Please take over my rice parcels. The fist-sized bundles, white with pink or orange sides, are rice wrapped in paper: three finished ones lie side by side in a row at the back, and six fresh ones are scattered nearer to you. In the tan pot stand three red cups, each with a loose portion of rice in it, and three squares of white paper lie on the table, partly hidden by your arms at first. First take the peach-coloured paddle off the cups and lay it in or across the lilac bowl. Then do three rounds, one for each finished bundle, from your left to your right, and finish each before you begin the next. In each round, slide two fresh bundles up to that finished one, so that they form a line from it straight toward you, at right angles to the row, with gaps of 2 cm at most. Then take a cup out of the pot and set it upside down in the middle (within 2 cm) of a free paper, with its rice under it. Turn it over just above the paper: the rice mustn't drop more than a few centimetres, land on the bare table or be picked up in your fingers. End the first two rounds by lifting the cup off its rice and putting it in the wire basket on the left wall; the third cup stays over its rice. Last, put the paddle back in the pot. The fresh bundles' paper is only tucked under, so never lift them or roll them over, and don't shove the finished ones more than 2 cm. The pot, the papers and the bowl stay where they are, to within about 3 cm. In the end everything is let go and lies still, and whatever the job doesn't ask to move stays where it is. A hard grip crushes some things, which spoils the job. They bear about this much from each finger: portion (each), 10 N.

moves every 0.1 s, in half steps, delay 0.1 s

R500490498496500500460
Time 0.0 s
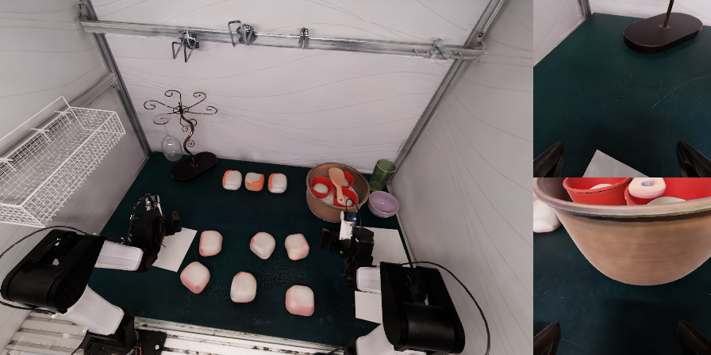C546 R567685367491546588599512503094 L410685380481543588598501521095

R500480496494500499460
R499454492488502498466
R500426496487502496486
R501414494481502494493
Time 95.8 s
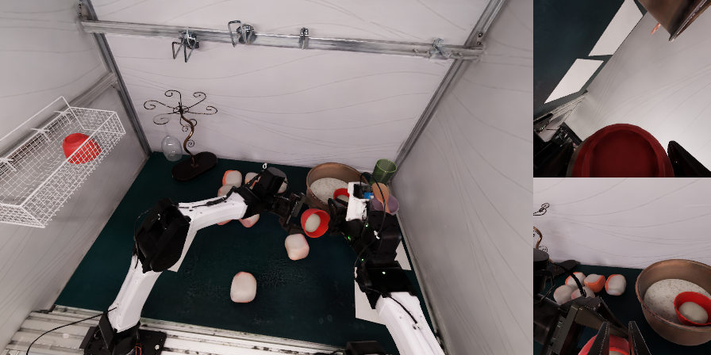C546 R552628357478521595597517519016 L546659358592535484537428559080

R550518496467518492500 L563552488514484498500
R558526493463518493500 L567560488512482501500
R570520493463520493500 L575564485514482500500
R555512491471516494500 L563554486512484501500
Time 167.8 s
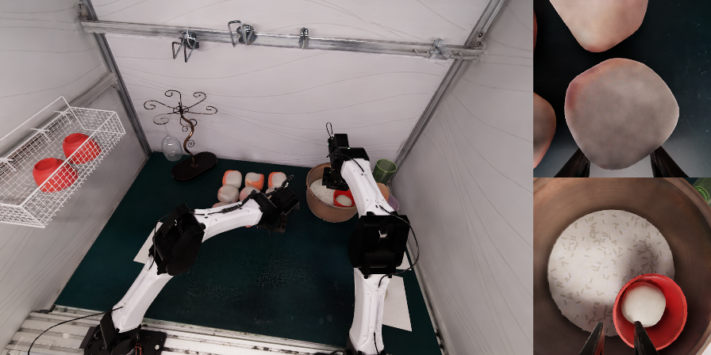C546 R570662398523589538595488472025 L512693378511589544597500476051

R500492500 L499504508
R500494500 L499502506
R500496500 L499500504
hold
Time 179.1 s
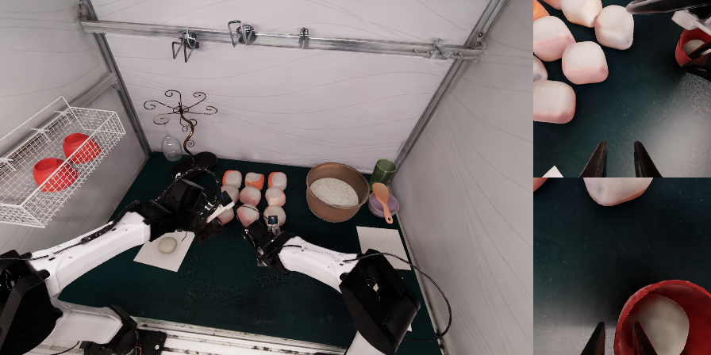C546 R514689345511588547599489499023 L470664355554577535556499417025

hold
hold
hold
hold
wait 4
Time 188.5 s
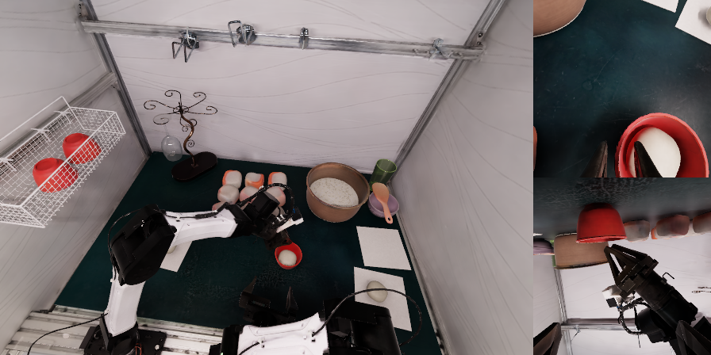C546 R509666312523528593404491527094 L525683355569572510526488404025

L496534497
L496536497
L494532497497498504500
L491526495497498504500
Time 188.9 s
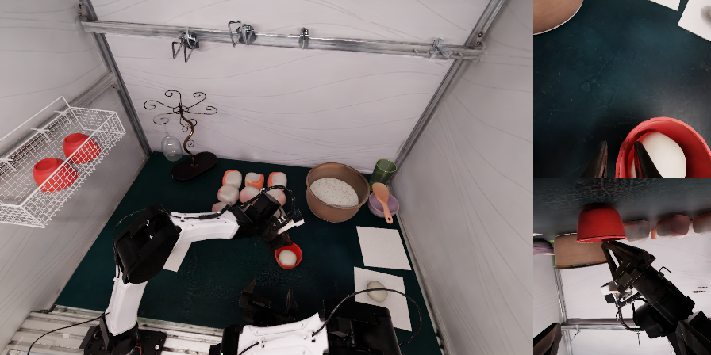C546 R509666312523528593404491527094 L526686355569571510526488404025

L489522495497498504500
L489518495
L489518493
L489520493499498506500
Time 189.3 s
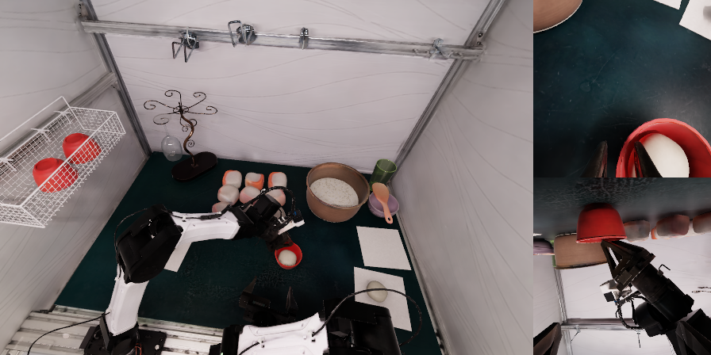C546 R509666312523528593404491527094 L526686355569571510526488404025

L489518495
L494510497
L494506501
L496504502500500502476
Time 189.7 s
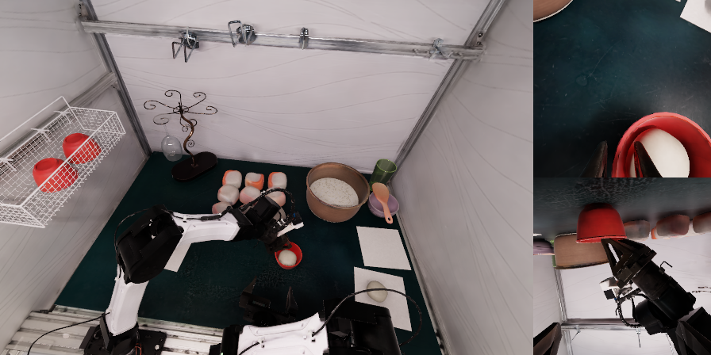C546 R509666312523528593404490527094 L525688354568573509527487404025

L496502502500500502476
L498500502500500500492
L498500502500500500494
L498500502500500500494
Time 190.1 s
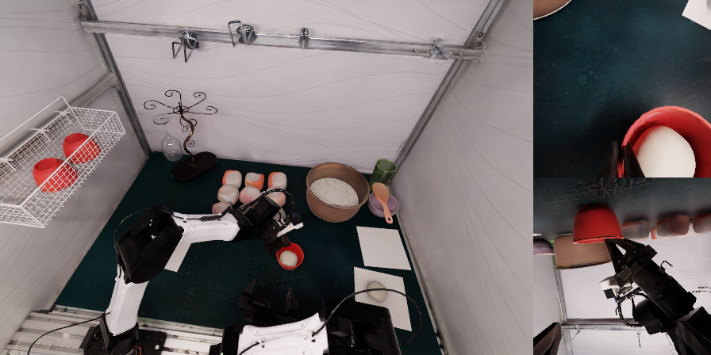C546 R509666312523528593404490527094 L525688354568573510527488404007

L498500502500500500494
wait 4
L500486500
L500472498
L498444496498500502494
L495414495494498503494
L498408496
L492398487488496501494
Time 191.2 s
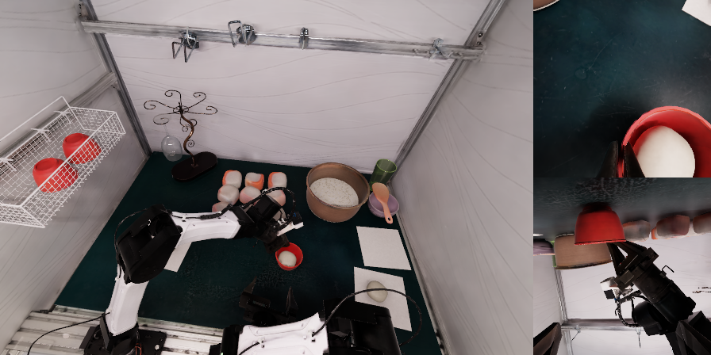C546 R509666312523528593404490527094 L524686353564576507528485405007

L483396474478492505494
L475406463469490508494
L470416453461488511494
L465430444453488512494
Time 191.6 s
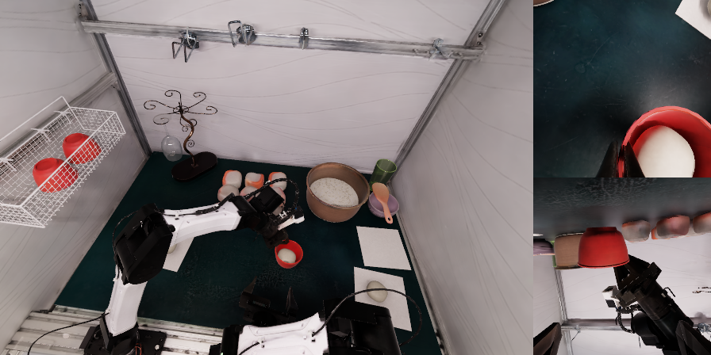C546 R509666312523528593404490527094 L522679351558581501533477409007

L462438440449488514494
L462446438447488515494
L465454442449488514494
L470466451457490513494
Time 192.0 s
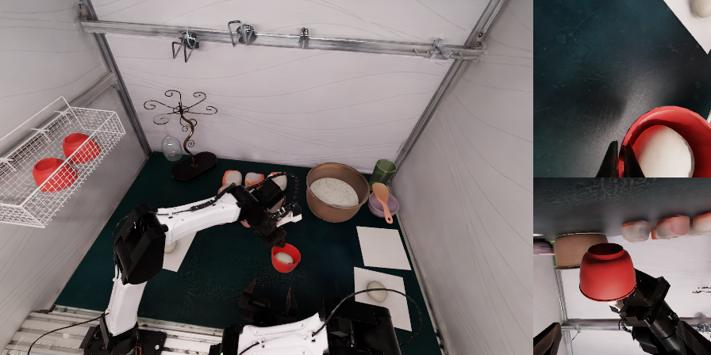C546 R509666312523528593404490527094 L517673344551585487541462417007

L473476457461490513494
L477482463465492510494
L480482466467492508494
L484478470470492506494
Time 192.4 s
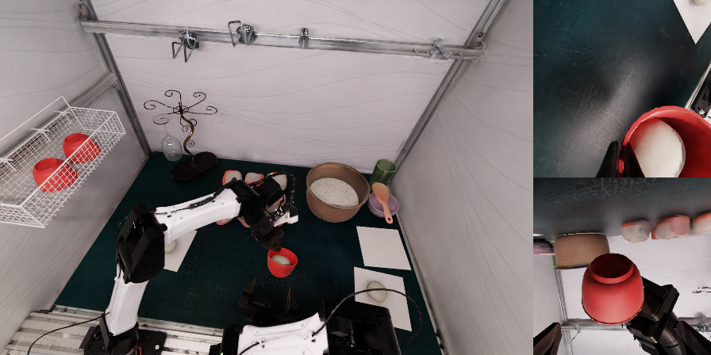C546 R509666312523528593404490527094 L514672339546586476548454425007

L489476475474494503494
L489474475476494503494
L489476475476494503494
L491478479480496502494
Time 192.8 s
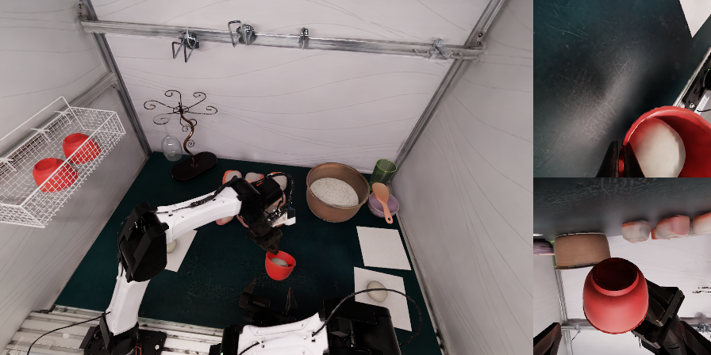C546 R509666312523528593404490527094 L512672337543585471551450430007

L496478484484496500494
L499478488488498498494
L499480490490498497494
L501478492492498497494
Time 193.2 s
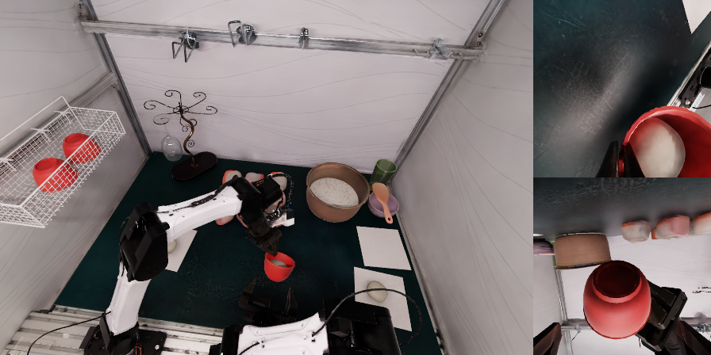C546 R509666312523528593404490527094 L511672336542585469553449432007

L501478492492498497494
L501482494494498497494
L499490494494500497494
L500494496
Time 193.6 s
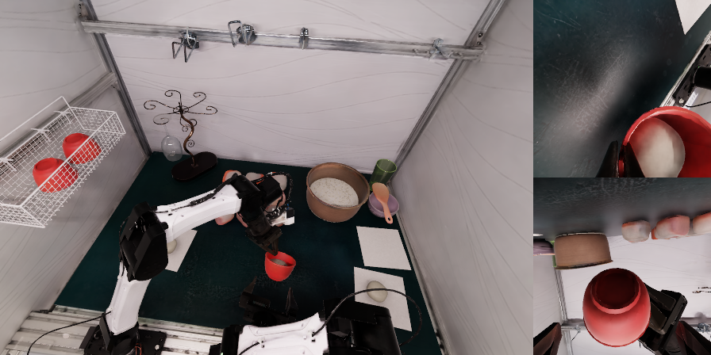C546 R509666312523528593404490527094 L512669335543583466552446434007

L500496498
hold
hold
hold
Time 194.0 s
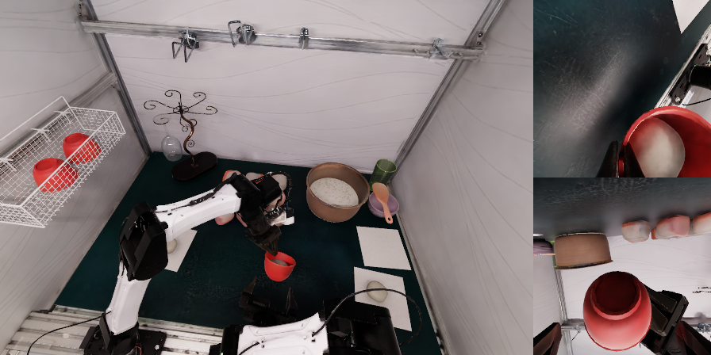C546 R509666312523528593404490527094 L511669335544583465552445435007

hold
R503504512
R507508521498498500500
R512510535
R512504545499494504500
R501496538501494506500
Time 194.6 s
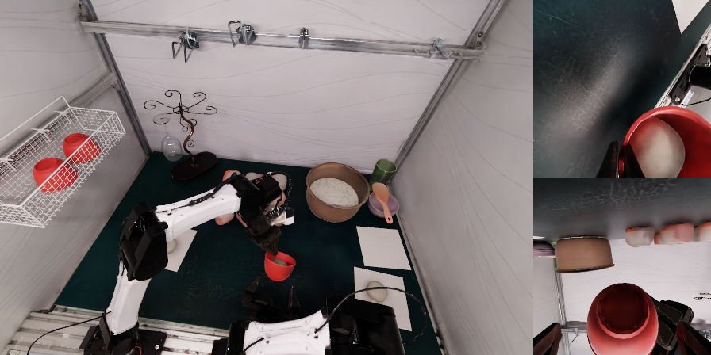C546 R513670316524531592404493528094 L511669335544583465552445435007

R490492535505492505500
R486492534506492503500
R492494535506496501500
R492486533506496503500
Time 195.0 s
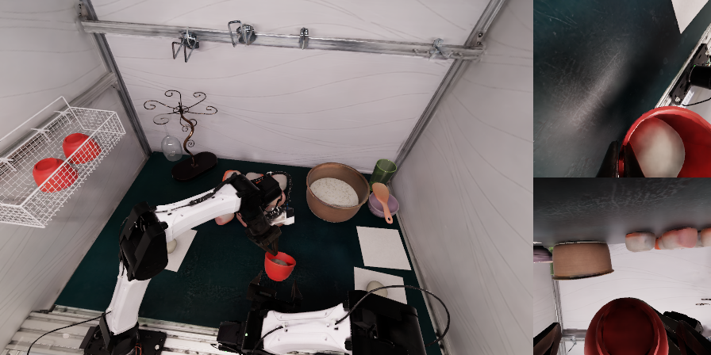C546 R514672320522533592404494526094 L512669335544583465552445435007

R487482526509496505500
R493482523509496505500
R493482523509498505500
R497482525509500505500
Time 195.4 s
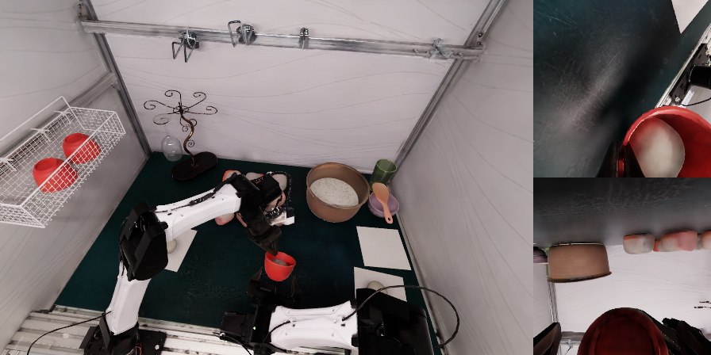C546 R513673323521533592403494524094 L512669335544583465552445435007

R495482525509500507500
R496480519509500507500
R496478515509500507500
R495476511509500507500
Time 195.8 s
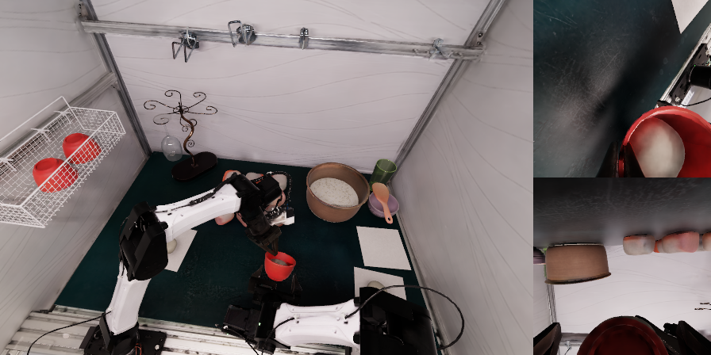C546 R513673325520533592403494523094 L512669335544583465552445435007

R497478510509502505500
R499478508509502505500
R499478508509502505500
R499478508507502505495
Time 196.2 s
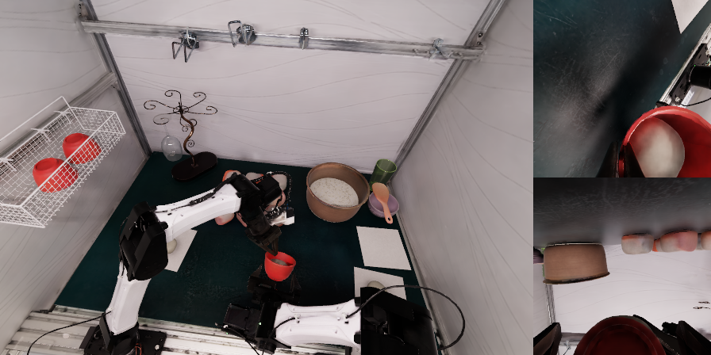C546 R513673325520532593403493523094 L512669335544583465552445435007

R499482506505502505495
R499490504502500504490
R496496500502500502490
R496498500500500502490
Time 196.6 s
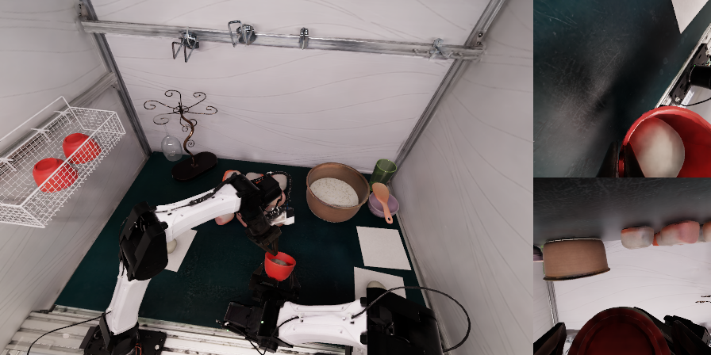C546 R513670326520530593403491524081 L512669335544583465552445435007

R498500500500500500490
R498500500500500500490
R498500500500500500495
R498500500500500500495
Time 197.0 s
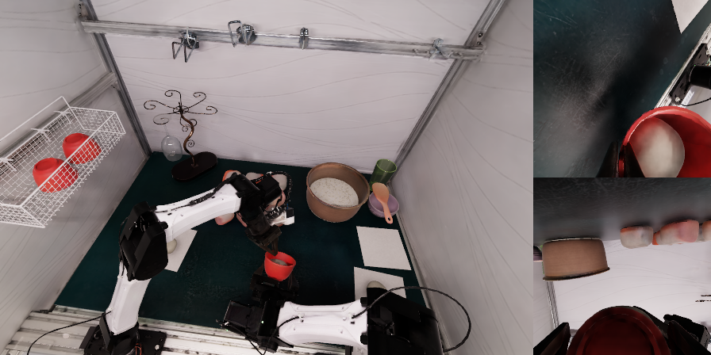C546 R513670326520530593403491524080 L511669335544583465552445435007

R498500500500500500495
R498500500500500500505
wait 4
L500500500500500502514
L500500500500498500510
L500500500500498500508
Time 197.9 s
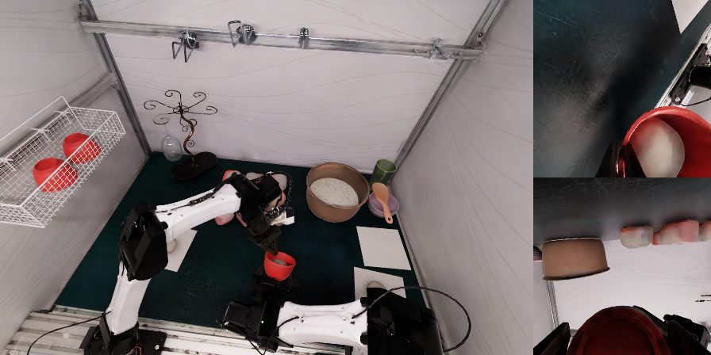C546 R513670326520530593403490524080 L512669335544583465552445434018

hold
R502504498 L498504498
L498504498
L490492503
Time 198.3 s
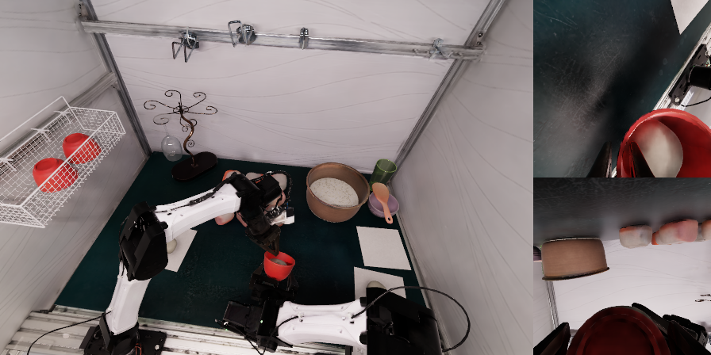C546 R513670326520530593403491524080 L512669335544583465552445435017

L485480508
L472456518
L461432529504498500500
L465436526
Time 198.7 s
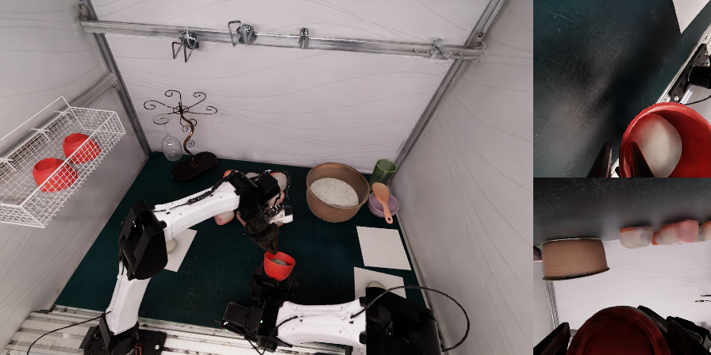C546 R513670326520530593403491524080 L509665338545583466553445436017

R511502505500504502500 L450452518510492499500
R519504510500506504500 L435462514514484498500
R543508521501516510500 L420460518524474495500
R566512532502524516500 L418450536535464490500
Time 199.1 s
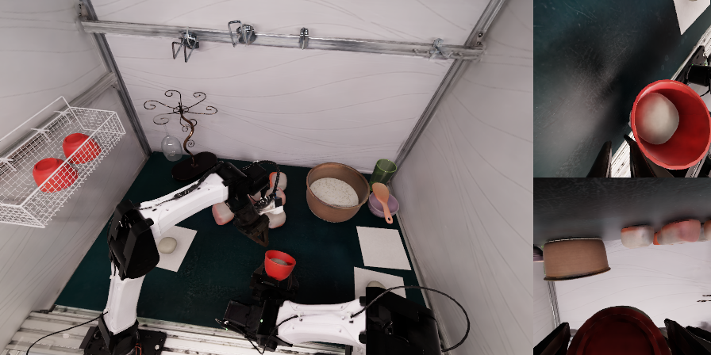C546 R515671327523530593404490527080 L500661339545584470559447439017

R580510541503530524500 L427454545539460489500
R580508541504530530500 L437462548539460489500
R558506533504524530500 L457474546531468492500
R555508534504522530500 L455478546531466492500
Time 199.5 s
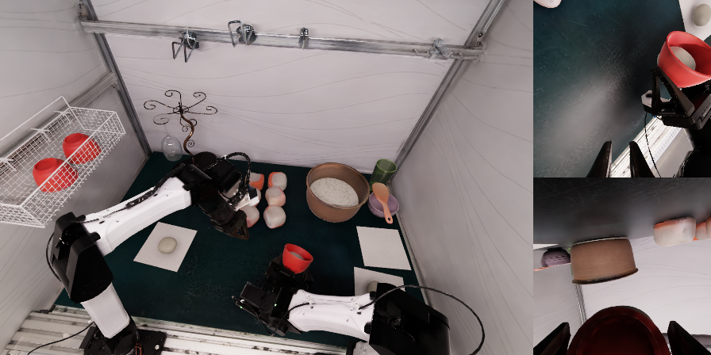C546 R529673333537531588412482544080 L487655342552585492568453443017

R557512535502524530500 L450476549533464492500
R550510532501520526500 L451476542529468492500
R553510534503522528500 L449464545533466492500
R555512538504522530500 L447464547535466492500
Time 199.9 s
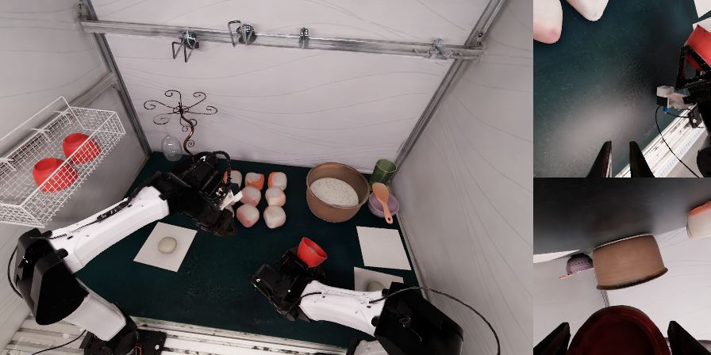C546 R539674338546534582421473556080 L479654346554584509575457449017

R551510534503520528500 L451472540530468494500
R553508536504522530500 L445468545531466492500
R551508540506522532500 L443466547533466492500
R545506537506518530500 L447472543532468494500
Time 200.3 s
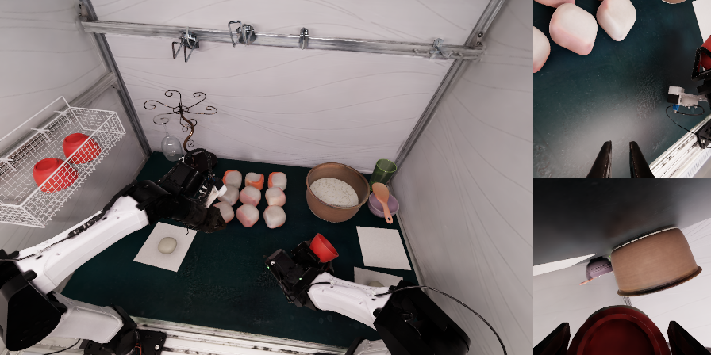C546 R551677344556539573435465568080 L470652349553581526581460457017

R547506541508520529500 L449468541532468494500
R548508544508520531500 L449466543532468494500
R542506545507518527500 L453470540528472495500
R545506551510520529500 L462470537526476495500
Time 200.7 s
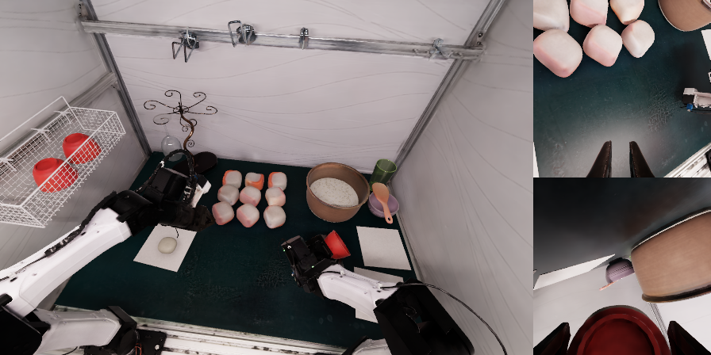C546 R563679347563544564451460577080 L462650352550577541586463465017

R543504555512522531500 L474472531522482495500
R539502554512520531500 L481476527520486496500
R545502555514522531500 L487478524516490496500
R547506555514522533500 L490480519514492498500
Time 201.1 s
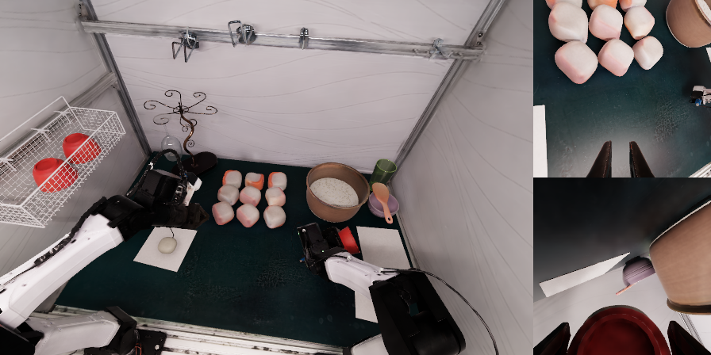C546 R572680353567550555466455582080 L459649354548574547587463469017

R542506549514520529500 L494480519514494498500
R547506551514520529500 L494482517512494499500
R549506554512522529500 L496480517512496499500
R542504549511518527500 L496482515512496499500
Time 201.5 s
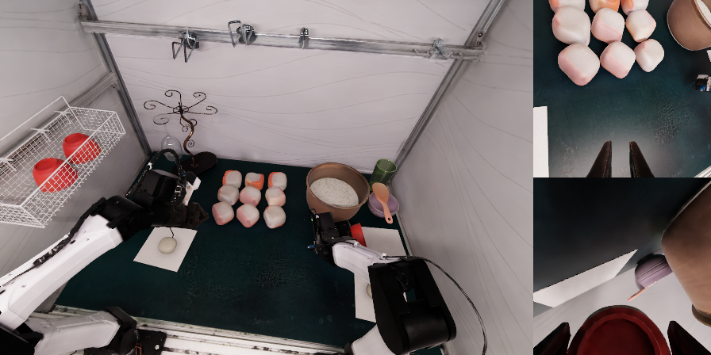C546 R582682359569556546484450585080 L459649355548574548588463469017

R536506544511516527500 L496484513510496499500
R526512535513510527500 L497488510508496499500
R518522530518506534500 L499494506
R511530527525502539500
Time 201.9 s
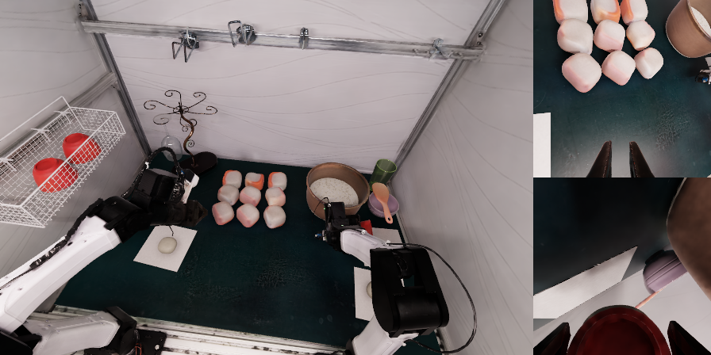C546 R590684362568562540498447585080 L459646356547571552588464469017

R499522526531498542500
R493516525533494540500
R491504525533494538500
R490488530537494538500
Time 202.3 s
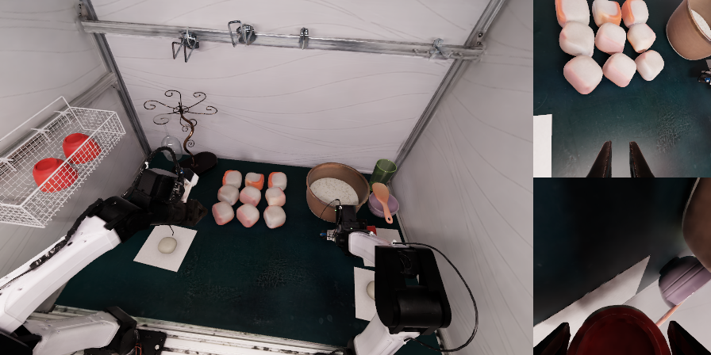C546 R592690362558569542509443581080 L458646356547571553588464469017

R492474533541496537500
R492468533543496537500
R494466533541496535500
R492468531541496535500
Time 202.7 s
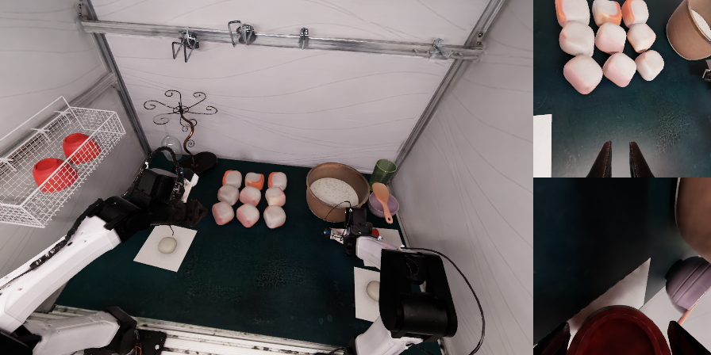C546 R593690362548573549520437575080 L458646356547571553588464469017

R492466531541496535500
R492466529541496535500
R494468531539496536500
R495470529539496536500
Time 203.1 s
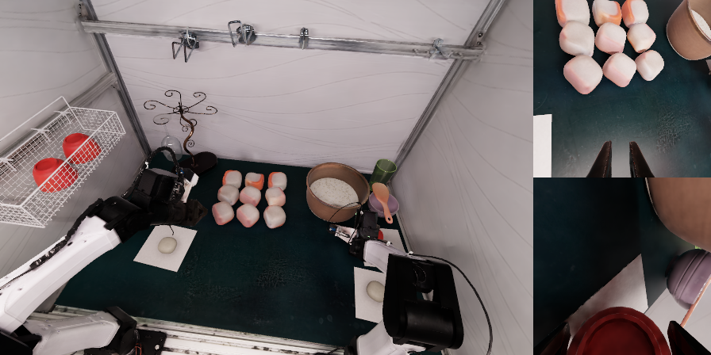C546 R595689362541573555531433567080 L458646356547571553588464469017

R495470529539498536500
R493472527539498536500
R493472523537498536500
R493474523537496536500
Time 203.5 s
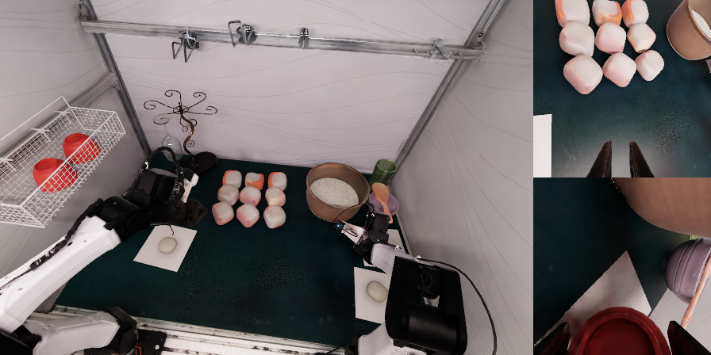C546 R597688363533572561544431558080 L458646356547571553588464469017

R495474521539498540500
R498474520542500543500
R500474518542500547500
R502476518542502549500
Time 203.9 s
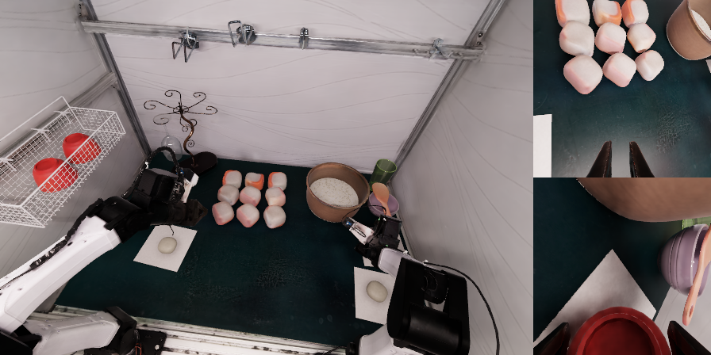C546 R601687363525569568559433546080 L458646356547571553588464469017

R502476518540502549500
R500480518540504549500
R502480520540504549500
R502482518540504549500
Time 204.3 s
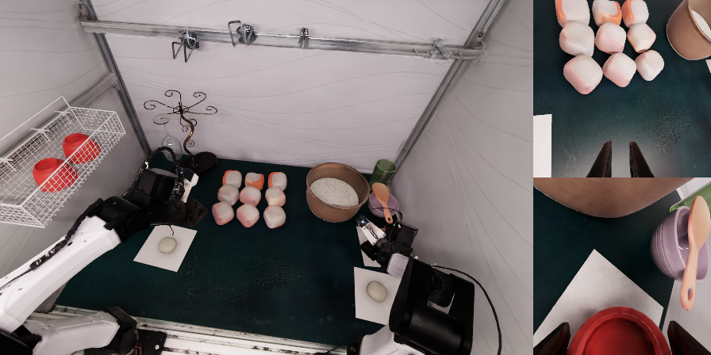C546 R604687362517563576576443531080 L458646356547571553588464469017

R504484518538506550500
R504486516536506550500
R506488513534508550500
R505488511534508548500
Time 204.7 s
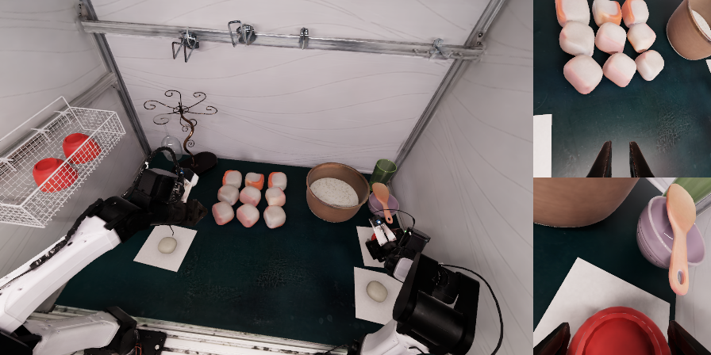C546 R608687363511556582590459516080 L458646356547571553588464469017

R505490509532508548500
R505492509530510549500
R503494510526510547500
R501494508524508543500
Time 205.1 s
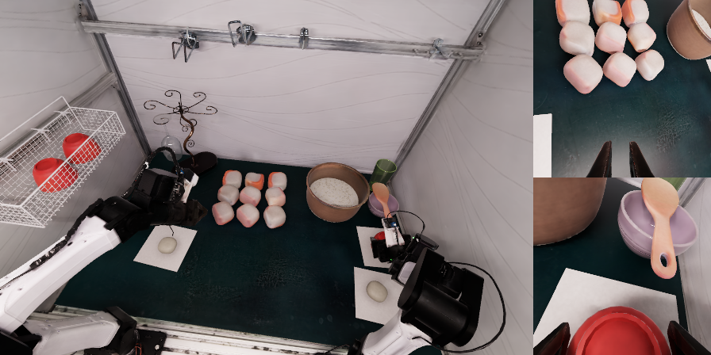C546 R612689363507550586598481503080 L458646356547571553588464469017

R497490508520504534500
R495488509519502526500
R493488507519500522500
R491486507516496514500
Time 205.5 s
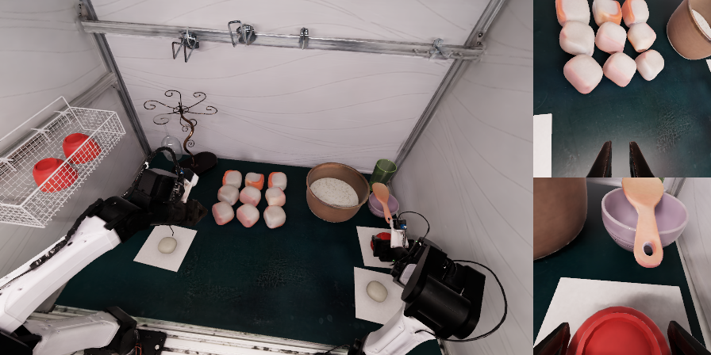C546 R613690363506548588600496496080 L458646356547571553588464469017

R491484505515494508500
R489484505513492504500
R489484505512492502500
R489490505512490501500
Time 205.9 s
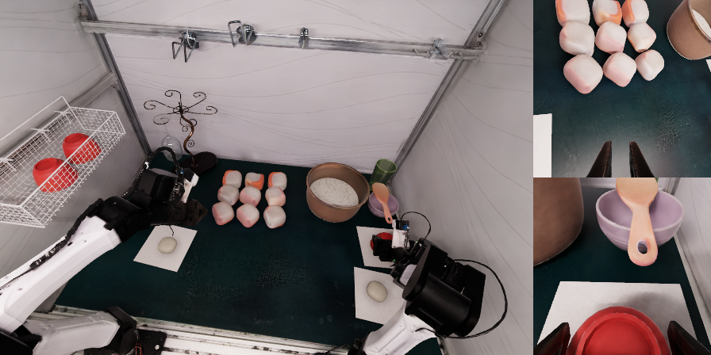C546 R613690363505547588600500494080 L458647356547571553588464469017

R489496505512490499500
R491496505512492499500
R491494505510492499500
R490494503508494499500
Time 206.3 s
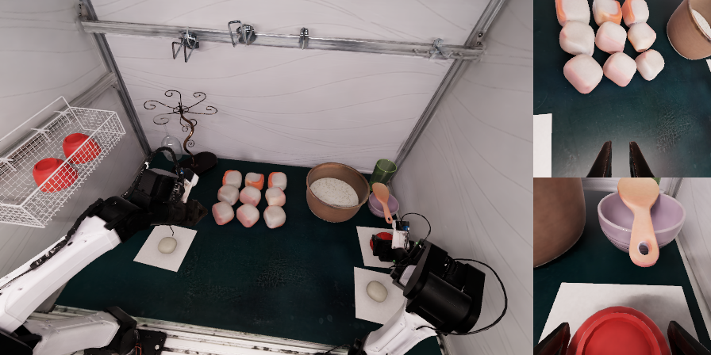C546 R613690363504545589600500495080 L458647356547571553588464469017

R490494503506494499500
R490494501506494499500
R490494501506494499500
R490494503506494499500
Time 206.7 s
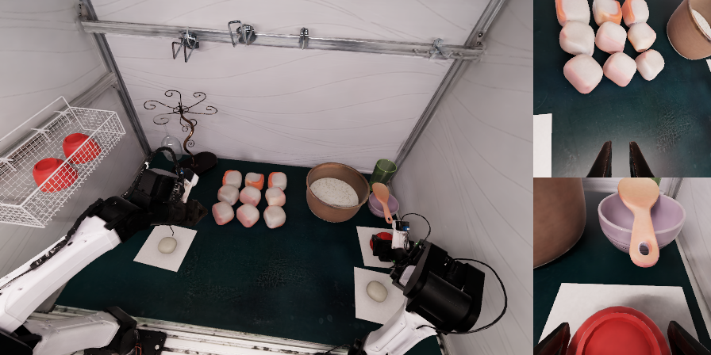C546 R613690363504544590600500496080 L458647356547571553588464469017

R492494503504494500500
R494494503
R498494502
R500496502
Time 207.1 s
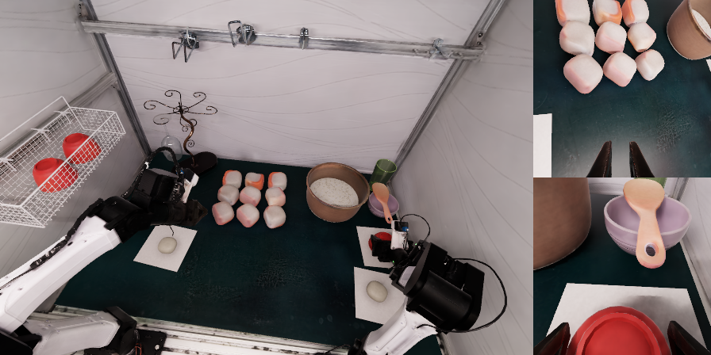C546 R612690364502543590600500498080 L458647356547571553588464469017

R502496502
hold
hold
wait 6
R502498500500500500515
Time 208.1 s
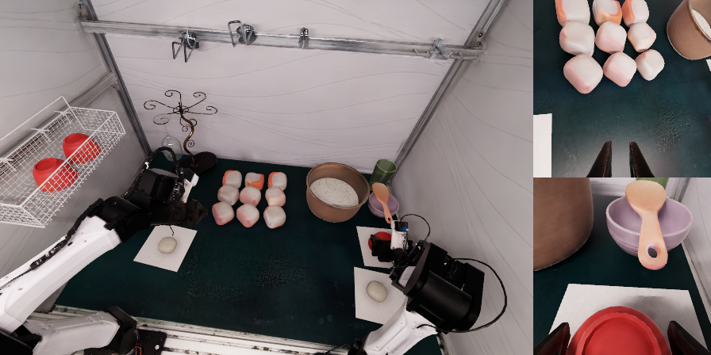C546 R612690364501542591600500498080 L458647356547571553588464469017

R502498500500500500515
R502498500500500500510
hold
hold
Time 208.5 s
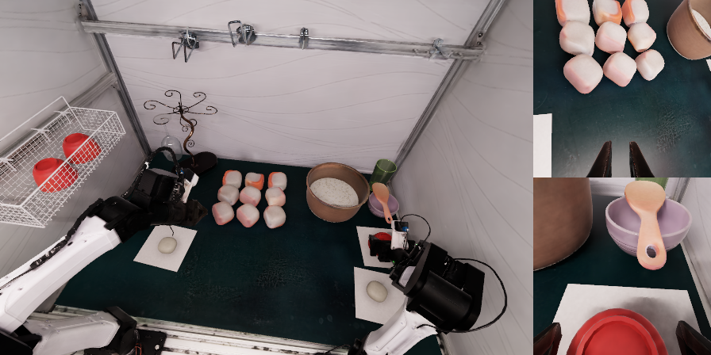C546 R612690364502542591600500498094 L458647356547571553588464469017

hold
R498486498
R498472496
R499440490
R498414484
R498412486498500500500
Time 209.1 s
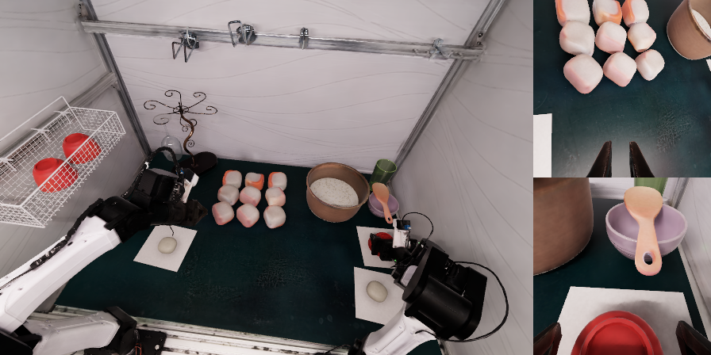C546 R613682363502542591600499498094 L458647356547571553588464469017

R497426490490500503500
R499466510473502507500
R503496526459504511500
R507516539445508511495
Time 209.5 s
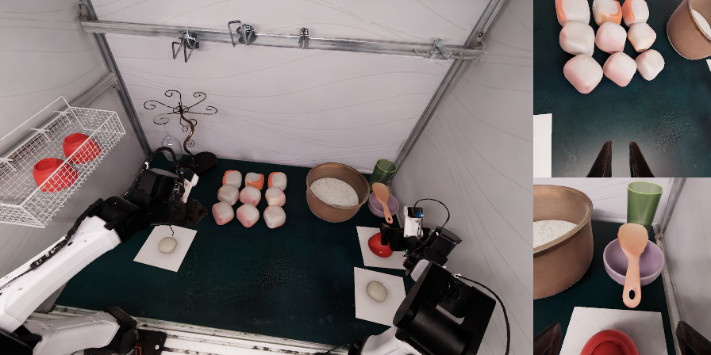C546 R616668365504544590600497497094 L458647356547571553588464469017

R506532546437510512495
R507548541429512513490
R508556531425514513490
R503556506439512512490
